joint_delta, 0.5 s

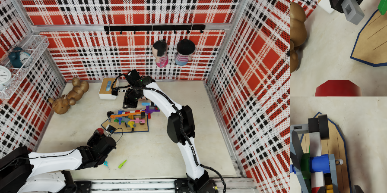R joints 35 127 123 -62 -25 -47, 391 48 179, 8 56 -83, 100 -7 5, 29. L joints -55 72 21 -2 -59 2, 256 189 97, 88 24 -42, -15 -69 -71, 40. Camera -133 -64 879, 64 0 -77, -1 -100 -1

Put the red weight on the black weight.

R500500500500500500501 L481555491690454533460
